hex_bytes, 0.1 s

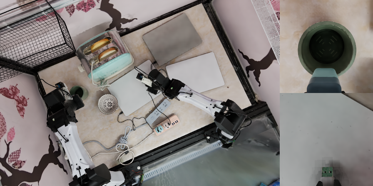R 36 914 124, -53 83 19, 38 2 93, 13. L -330 824 23, -15 94 32, 90 0 44, 26. Camera 959, 0 100 7, 100 0 0

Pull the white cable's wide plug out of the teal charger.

8008008008037F97FFFFF800800800800800800FFF
